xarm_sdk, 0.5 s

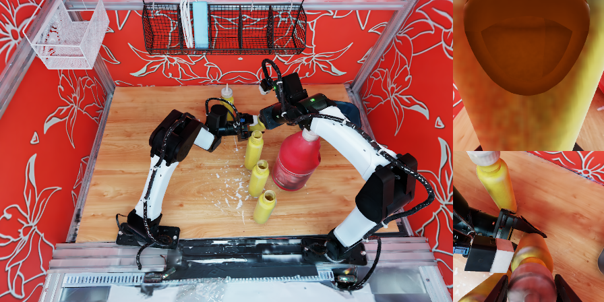R 380 -63 212, 53 31 -79, 54 -84 2, 43. L 427 -53 91, 23 -97 -9, -91 -18 -37, 49. Camera -165 44 871, 51 3 -86, 8 -100 1
right.set_servo_cartesian([379.7, -62.8, 211.9, 178.3, -37.8, 33.5])
right.set_gripper_position(385)
left.set_servo_cartesian([426.7, -52.7, 91.0, -103.8, -67.4, -153.7])
left.set_gripper_position(439)

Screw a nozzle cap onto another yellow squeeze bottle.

right.set_servo_cartesian([381.8, -68.3, 208.3, 180.9, -38.2, 25.5])
right.set_gripper_position(364)
left.set_servo_cartesian([429.1, -52.5, 91.5, -103.8, -66.9, -152.6])
left.set_gripper_position(405)
